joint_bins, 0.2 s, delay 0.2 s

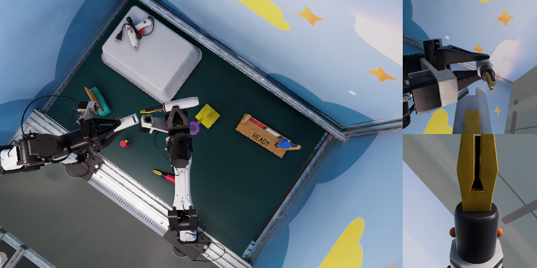R joints 39 115 102 76 0 -81, 387 1 581, 37 29 88, -59 -67 46, 26. L joints -44 76 123 -52 -11 -114, 246 98 576, 83 -55 -10, 28 27 92, 27. Camera 313 -144 1471, 6 4 -100, 58 -81 0

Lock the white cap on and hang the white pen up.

128 128 128 128 128 128 0 128 128 128 129 128 129 0
